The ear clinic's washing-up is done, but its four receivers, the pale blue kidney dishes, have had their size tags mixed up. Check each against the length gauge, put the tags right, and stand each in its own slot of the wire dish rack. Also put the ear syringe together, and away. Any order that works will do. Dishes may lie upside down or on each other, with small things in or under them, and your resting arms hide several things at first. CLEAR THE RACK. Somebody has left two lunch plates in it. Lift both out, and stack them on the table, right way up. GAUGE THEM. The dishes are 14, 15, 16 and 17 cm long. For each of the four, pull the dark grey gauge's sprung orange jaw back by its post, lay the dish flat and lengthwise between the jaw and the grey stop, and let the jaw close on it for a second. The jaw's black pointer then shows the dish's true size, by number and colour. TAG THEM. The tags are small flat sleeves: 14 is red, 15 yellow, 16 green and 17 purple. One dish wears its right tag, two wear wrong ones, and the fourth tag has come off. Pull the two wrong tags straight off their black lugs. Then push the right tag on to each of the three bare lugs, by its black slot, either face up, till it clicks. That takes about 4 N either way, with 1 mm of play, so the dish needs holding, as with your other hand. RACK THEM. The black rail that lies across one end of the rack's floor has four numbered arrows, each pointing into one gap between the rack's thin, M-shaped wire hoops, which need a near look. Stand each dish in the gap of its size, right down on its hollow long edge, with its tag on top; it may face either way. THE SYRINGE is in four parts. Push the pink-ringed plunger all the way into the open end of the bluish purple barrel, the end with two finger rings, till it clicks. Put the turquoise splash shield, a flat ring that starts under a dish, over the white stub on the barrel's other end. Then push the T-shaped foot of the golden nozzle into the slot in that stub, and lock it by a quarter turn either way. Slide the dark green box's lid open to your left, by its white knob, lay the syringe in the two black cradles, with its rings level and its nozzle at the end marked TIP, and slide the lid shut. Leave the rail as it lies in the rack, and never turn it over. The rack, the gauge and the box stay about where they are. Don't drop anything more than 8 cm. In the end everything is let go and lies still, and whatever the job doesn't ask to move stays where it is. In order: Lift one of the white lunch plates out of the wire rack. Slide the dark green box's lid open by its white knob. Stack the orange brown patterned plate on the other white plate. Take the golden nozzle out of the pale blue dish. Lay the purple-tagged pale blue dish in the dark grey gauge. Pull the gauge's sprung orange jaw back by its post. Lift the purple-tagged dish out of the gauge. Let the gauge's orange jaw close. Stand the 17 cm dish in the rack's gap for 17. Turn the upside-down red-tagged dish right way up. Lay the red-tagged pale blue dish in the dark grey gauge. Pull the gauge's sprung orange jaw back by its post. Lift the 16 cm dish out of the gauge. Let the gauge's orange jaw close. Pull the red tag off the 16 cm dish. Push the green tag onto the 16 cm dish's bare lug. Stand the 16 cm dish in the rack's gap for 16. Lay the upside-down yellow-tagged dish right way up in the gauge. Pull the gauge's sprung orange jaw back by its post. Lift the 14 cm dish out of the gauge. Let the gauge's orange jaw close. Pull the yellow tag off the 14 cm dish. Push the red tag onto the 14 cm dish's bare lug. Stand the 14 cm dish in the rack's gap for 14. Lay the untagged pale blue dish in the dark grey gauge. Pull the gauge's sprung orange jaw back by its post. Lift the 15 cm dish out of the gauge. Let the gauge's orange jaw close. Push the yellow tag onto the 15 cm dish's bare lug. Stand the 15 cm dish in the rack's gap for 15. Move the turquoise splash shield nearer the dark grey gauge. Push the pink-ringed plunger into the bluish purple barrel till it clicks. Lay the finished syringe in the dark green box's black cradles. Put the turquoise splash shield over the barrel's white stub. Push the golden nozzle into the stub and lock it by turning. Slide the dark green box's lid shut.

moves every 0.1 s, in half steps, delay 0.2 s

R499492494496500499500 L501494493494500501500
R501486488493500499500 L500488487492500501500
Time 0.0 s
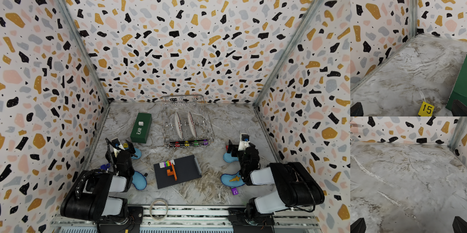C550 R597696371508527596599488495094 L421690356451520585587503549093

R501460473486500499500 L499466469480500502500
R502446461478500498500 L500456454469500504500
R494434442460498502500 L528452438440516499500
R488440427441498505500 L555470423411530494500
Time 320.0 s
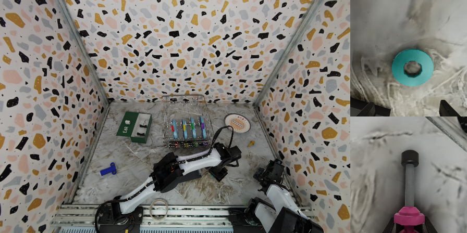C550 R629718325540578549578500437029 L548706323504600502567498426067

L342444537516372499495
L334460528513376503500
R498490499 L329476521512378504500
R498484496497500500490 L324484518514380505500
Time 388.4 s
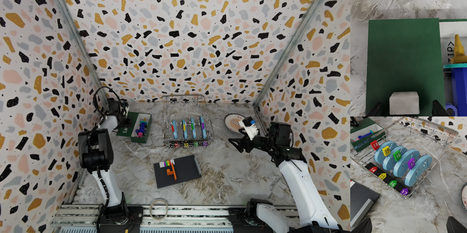C550 R572657357440550563571498570080 L424699400508584554599499487052

L498508509503498500486
L501504506500498500486
L514502501500498500486
L526500500500498500493
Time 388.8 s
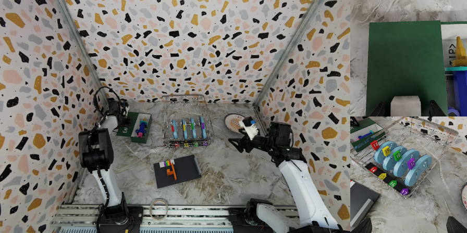C550 R572657357440550563571498570080 L424699401508583555599499487046

L548500497
L565496495500494500500
L581492494
L590492489
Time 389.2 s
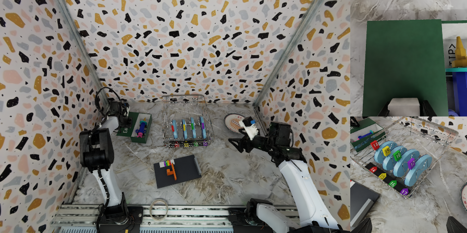C550 R572657357440550563571498570080 L425700402507583555599500488032

L587492486
L581492484
L568492484
L558492484498500499500
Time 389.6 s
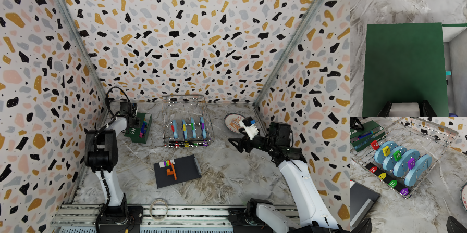C550 R572657357440550563571498570080 L438701401507583555599500488032

L538492487
L521492489
L514492488
L514492488
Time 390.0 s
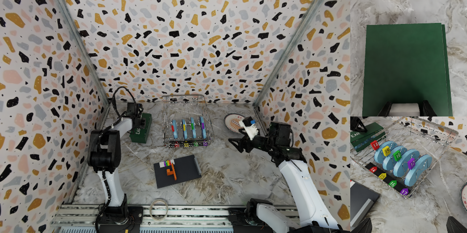C550 R572657357440550563571498570080 L445701401507583555599500487032

L514492488
L514492488
L513494490
L510494490
L503494492498500499525
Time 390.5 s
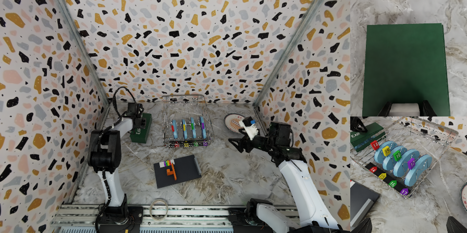C550 R572657357440550563571498570080 L446701401507583555599500488032

L503494492498500499525
L500494497500500500514
L494494501
L494494505
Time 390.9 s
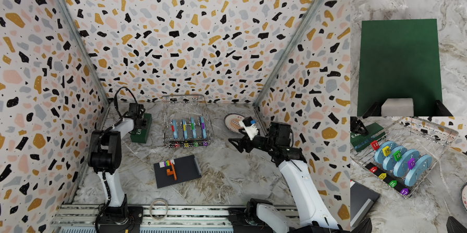C550 R572657357440550563571498570080 L447701399508584554599499487057

L494494505
L493480502
L496468499500500500500
L494444482497500500506
L491424470497500500506
L486408453499502502515
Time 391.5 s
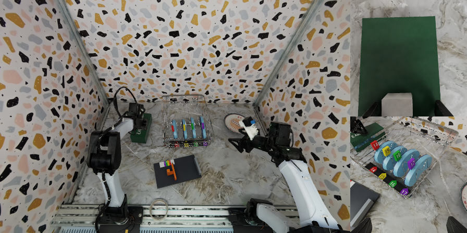C550 R572657357440550563571498570080 L447699397508585553599499487058

L481406440500502500512
L478420453504500501511
L479444468506500499505
L485482483
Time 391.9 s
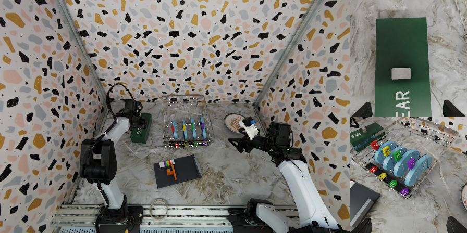C550 R572657357440550563571498570080 L446685390508584554599499487075

L492510491
L494520495493502502500
L494516498
L494514501
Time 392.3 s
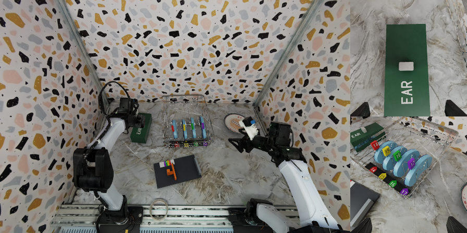C550 R572657357440550563571498570080 L445678387508582557599499488079

L493512502
L495512504
L496512502
L498512503
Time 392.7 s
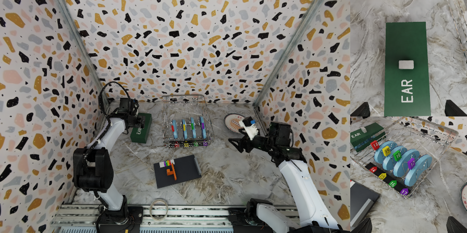C550 R572657357440550563571498570080 L445679387508582556599499487079

L499510502
L499510502
L499504502
hold
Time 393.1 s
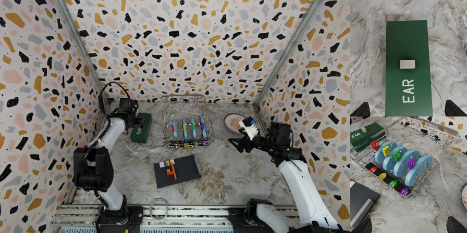C550 R572657357440550563571498570080 L444680387508583555599499487079

hold
hold
hold
hold
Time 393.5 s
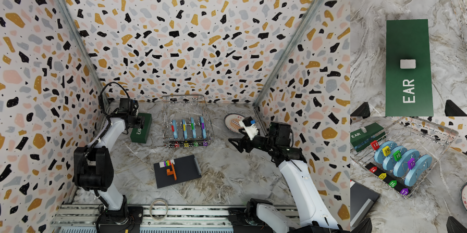C550 R572657357440550563571498570080 L444680387508583555599499487079

hold
hold
hold
hold
